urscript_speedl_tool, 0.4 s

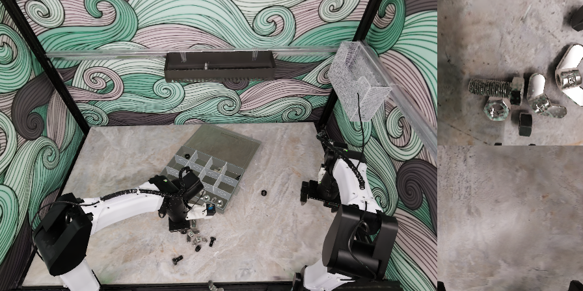R 313 763 384, -1 100 -1, 96 0 -29, 93. L -130 824 353, 8 99 7, 14 6 -99, 22. Camera 881, -1 76 65, 100 2 0

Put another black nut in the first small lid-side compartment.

speedl(in_tool([0.000, 0.000, 0.000, 0.00, 0.00, 0.00]), a=5) # right
rq_move(0) # right
speedl(in_tool([-0.009, 0.007, 0.000, -0.01, 0.00, 0.05]), a=5) # left
rq_move(197) # left
